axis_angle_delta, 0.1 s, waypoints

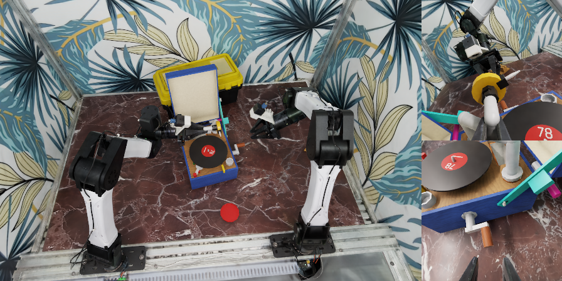R 382 -200 110, -4 81 -58, 99 -5 -14, 28. L 371 -11 175, -4 -100 -2, -95 4 -30, 13. Camera -139 -7 882, 55 -3 -84, -8 -100 -1

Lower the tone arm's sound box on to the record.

right position: 0.0 0.0 0.1; rotation: 0.19 0.42 0.89 0.3; gripper: 2.8
left position: -1.1 -0.2 -0.3; rotation: 0.16 -0.98 0.11 18.4; gripper: 0.0
